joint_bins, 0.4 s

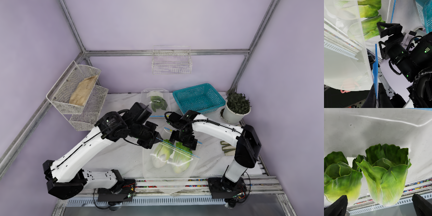R joints 50 97 80 -74 -4 73, 182 -62 128, -7 4 -100, -39 -92 -1, 93. L joints -52 68 88 -74 17 -114, 126 61 316, 10 -63 -77, 80 -42 44, 3. Camera -162 52 874, 65 0 -76, -1 -100 -1

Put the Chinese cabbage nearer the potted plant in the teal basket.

142 125 125 130 127 142 255 124 125 127 127 125 126 0
